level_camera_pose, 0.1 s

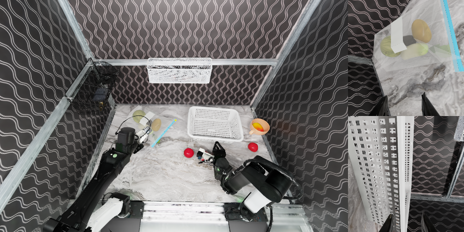R 239 765 409, 11 11 99, 0 -99 11, 33. L -208 666 413, 1 59 81, 62 63 -47, 40. Camera 884, -1 77 64, 100 1 0
R560691352511511599500401511033 L448666353501559581562563453040

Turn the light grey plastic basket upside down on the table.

R560693357511512599500401512032
